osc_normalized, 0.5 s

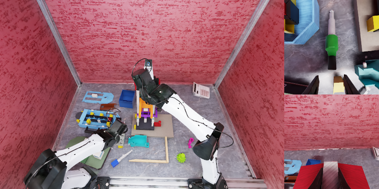R 428 17 383, 93 -2 -36, -2 -100 0, 22. L 235 182 64, 43 -5 -90, -11 -99 0, 43. Camera -122 37 898, 65 1 -76, 2 -100 1

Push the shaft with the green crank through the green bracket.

[-0.068, 0.002, -0.003, 0.000, 0.000, 0.000, 1.00, 0.000, 0.000, 0.000, 0.000, 0.000, 0.000, 0.14]
